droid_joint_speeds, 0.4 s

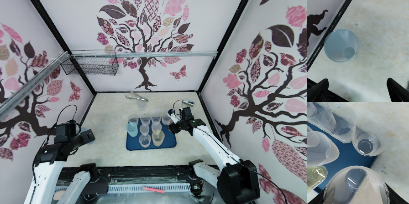R joints 13 68 46 -37 -12 -20, 278 -206 129, 44 32 -84, 58 -81 -1, 72. L joints 6 39 47 -64 -10 -16, 178 358 192, 53 25 -81, 44 -90 1, 89. Camera -61 -59 800, 64 -1 -77, -2 -100 0

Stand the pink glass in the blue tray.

[0.07, 0.07, -0.11, 0.19, 0.03, 0.07, 0.46, 0.45, 0.13, 0.00, 0.13, 0.19, 0.28, 0.00]
